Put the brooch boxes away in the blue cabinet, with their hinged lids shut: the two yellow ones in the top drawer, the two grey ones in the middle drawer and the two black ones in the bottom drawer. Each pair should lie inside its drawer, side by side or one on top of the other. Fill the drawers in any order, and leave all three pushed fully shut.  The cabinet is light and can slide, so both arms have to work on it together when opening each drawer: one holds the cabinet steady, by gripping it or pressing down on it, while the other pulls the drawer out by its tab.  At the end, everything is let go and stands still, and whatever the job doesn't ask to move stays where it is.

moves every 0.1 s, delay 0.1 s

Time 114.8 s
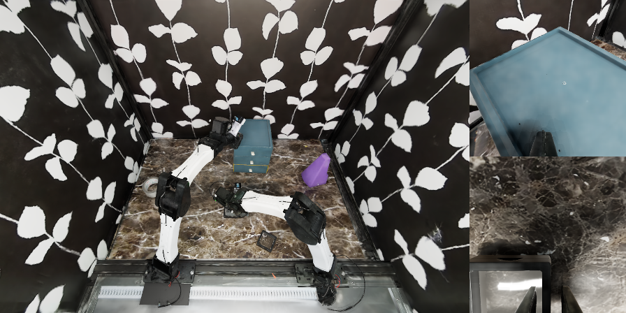C551 R506721347505594533600497495024 L510667421559546566575500433000

R504462515512499502513 L496527493490499504500
R510465526521499502513 L495527493490499504500
R520476547532499500507 L495527493490499504500
R526486565539499499500 L495527493490499504500
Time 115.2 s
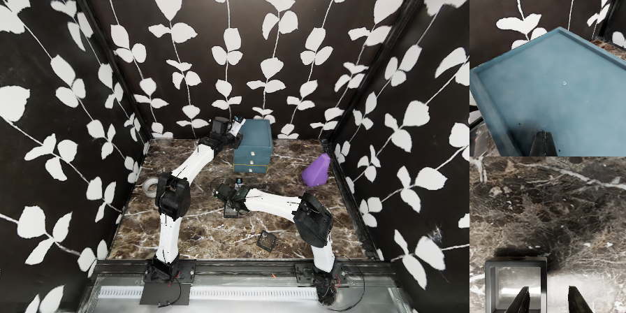C551 R508713350504590543600498495036 L510667421559546566575500433000

R528493581544499499500 L495527493490499504500
R528491592547499501500 L496527493491499504500
R519485587545499503500 L496527493491499504500
R511482580542498503500 L496527493490499504500
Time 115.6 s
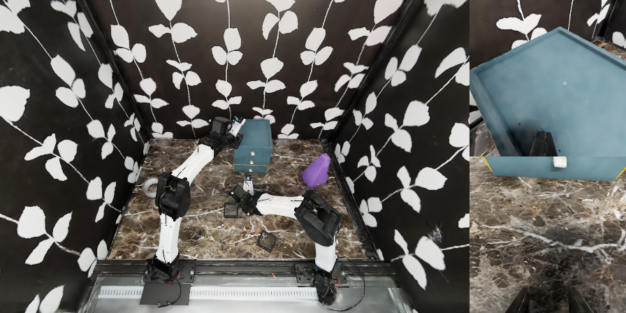C551 R521717368508571570600494495036 L510667421559546566575500433000

R502484562534498503500 L495527493490499504500
R501489546526498502500 L495527493490499504500
R498487529518498502500 L495527493490499504500
R497486519513499503500 L495527493490499504500
